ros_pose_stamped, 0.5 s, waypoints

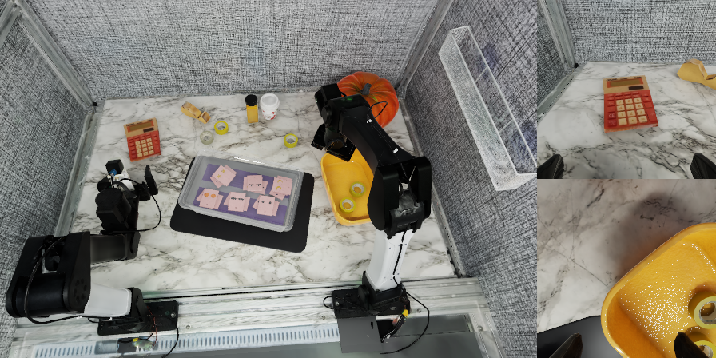R 412 -252 115, 19 -14 -97, -55 -83 2, 65. L 377 337 118, 97 13 -21, 13 -99 -4, 93. Camera -87 -25 889, 47 -3 -88, -6 -100 0
right_pose: {position: {x: 0.4118, y: -0.2522, z: 0.1145}, orientation: {x: 0.951, y: -0.284, z: 0.113, w: 0.042}}
right_gripper: {position: 0.0649}
left_pose: {position: {x: 0.3773, y: 0.3370, z: 0.1183}, orientation: {x: -0.776, y: -0.037, z: -0.627, w: 0.057}}
left_gripper: {position: 0.0932}

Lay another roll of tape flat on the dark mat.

right_pose: {position: {x: 0.3313, y: -0.3309, z: 0.1012}, orientation: {x: 0.890, y: -0.438, z: 0.108, w: 0.058}}
right_gripper: {position: 0.0711}
left_pose: {position: {x: 0.3773, y: 0.3370, z: 0.1184}, orientation: {x: -0.776, y: -0.037, z: -0.627, w: 0.057}}
